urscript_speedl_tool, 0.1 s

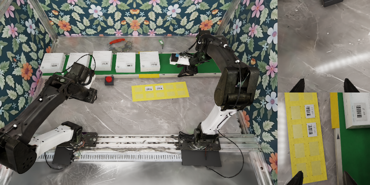R 212 694 513, -48 87 9, 4 -8 100, 54. L -249 713 372, 8 95 30, 96 0 -28, 55. Camera 838, -1 88 48, 100 1 0

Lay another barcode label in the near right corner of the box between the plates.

speedl(in_tool([-0.001, 0.005, 0.001, 0.00, 0.00, 0.00]), a=5) # right
rq_move(103) # right
speedl(in_tool([0.000, 0.000, 0.000, 0.00, 0.00, 0.00]), a=5) # left
rq_move(103) # left
